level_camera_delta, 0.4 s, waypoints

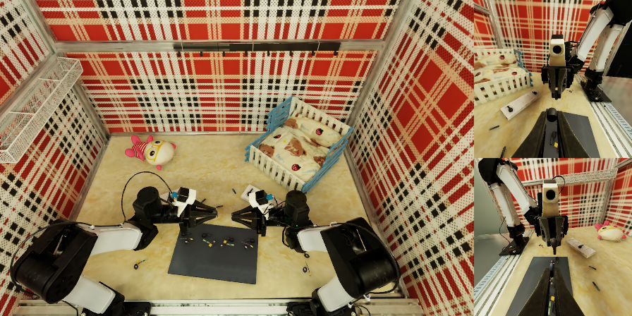R -4 711 355, -100 3 2, 3 9 100, 4. L -82 698 361, 100 4 5, 5 -6 -100, 14. Camera 885, 0 77 64, 100 0 0

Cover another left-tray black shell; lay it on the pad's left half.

R499485495508495504496 L501487491506504496495
